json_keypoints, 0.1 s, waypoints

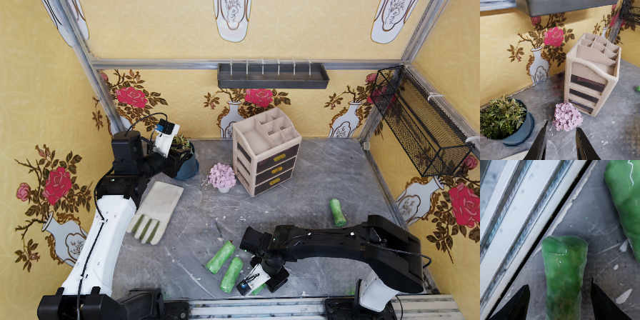R 94 -27 37, -12 12 -99, 81 58 -3, 61. L 368 214 344, 76 -54 -35, -58 -82 0, 29. Camera -140 63 885, 65 -2 -76, -2 -100 1
{"right": {"points": [108.1, -41.9, 154.8, 60.9, -50.7, 37.7, 126.3, -3.8, 35.5]}, "left": {"points": [275.9, 279.0, 386.6, 353.4, 194.0, 344.4, 381.9, 234.5, 344.4]}}

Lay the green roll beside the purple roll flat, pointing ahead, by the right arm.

{"right": {"points": [107.7, -42.5, 142.5, 61.3, -49.3, 24.7, 128.2, -2.8, 23.9]}, "left": {"points": [275.6, 278.7, 387.8, 352.9, 193.7, 345.4, 381.4, 234.2, 345.0]}}
